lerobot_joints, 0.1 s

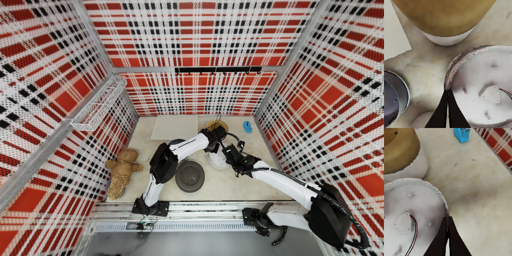R joints 41 81 50 -35 34 51, 294 -176 113, 61 -22 -76, -32 -95 1, 4. L joints -46 120 102 -54 -9 -26, 348 -24 109, 32 -12 -94, -32 -95 1, 3. Camera -49 62 796, 64 6 -77, 8 -100 -1
{"right_j1.pos": 41.1, "right_j2.pos": 81.4, "right_j3.pos": 49.7, "right_j4.pos": -34.6, "right_j5.pos": 34.0, "right_j6.pos": 50.6, "right_grip.pos": 4, "left_j1.pos": -46.5, "left_j2.pos": 119.7, "left_j3.pos": 101.8, "left_j4.pos": -54.1, "left_j5.pos": -8.5, "left_j6.pos": -26.4, "left_grip.pos": 3}

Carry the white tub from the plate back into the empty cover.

{"right_j1.pos": 41.0, "right_j2.pos": 80.9, "right_j3.pos": 48.8, "right_j4.pos": -32.1, "right_j5.pos": 34.2, "right_j6.pos": 49.7, "right_grip.pos": 0, "left_j1.pos": -46.4, "left_j2.pos": 118.7, "left_j3.pos": 101.2, "left_j4.pos": -53.7, "left_j5.pos": -9.4, "left_j6.pos": -26.5, "left_grip.pos": 0}
